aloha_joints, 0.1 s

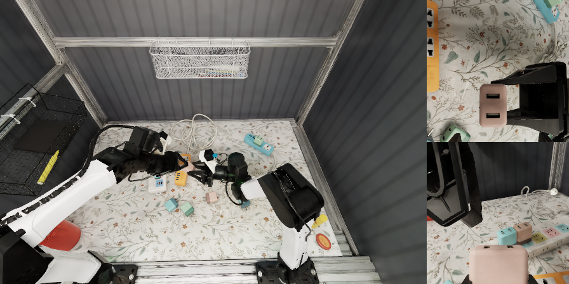R joints 27 111 44 63 -51 1, 332 18 156, 19 98 -4, 98 -20 -8, 39. L joints -30 85 72 -38 20 -37, 316 61 207, 34 -58 -74, -12 -81 58, 61. Camera -52 -61 793, 63 -1 -77, -2 -100 0
[-0.519, 1.486, 1.256, -0.657, 0.342, -0.637, 0.64, 0.476, 1.930, 0.769, 1.094, -0.886, 0.014, 0.41]

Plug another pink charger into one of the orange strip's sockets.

[-0.535, 1.557, 1.257, -0.606, 0.321, -0.655, 0.65, 0.476, 1.930, 0.769, 1.094, -0.885, 0.014, 0.27]
